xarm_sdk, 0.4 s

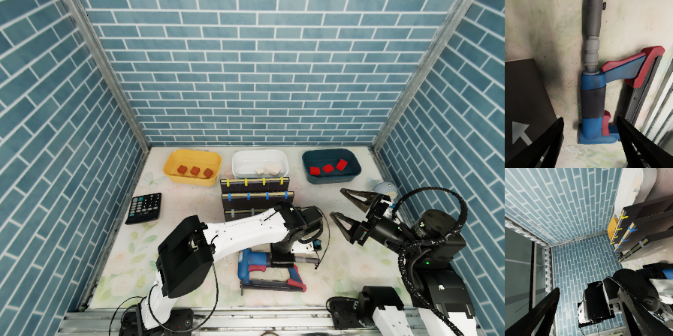R 199 -194 320, 72 69 -10, -22 9 -97, 81. L 168 -62 80, 4 0 -100, -100 4 -5, 72. Camera -74 39 800, 64 -3 -77, -5 -100 1
right.set_servo_cartesian([199.1, -194.5, 320.4, -95.7, 12.7, -47.7])
right.set_gripper_position(733)
left.set_servo_cartesian([168.0, -61.6, 80.3, -177.4, -0.1, -92.1])
left.set_gripper_position(653)

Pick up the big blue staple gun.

right.set_servo_cartesian([199.1, -194.7, 320.4, -95.7, 12.7, -47.7])
right.set_gripper_position(742)
left.set_servo_cartesian([167.1, -58.7, 79.4, -177.6, 0.8, -92.3])
left.set_gripper_position(652)
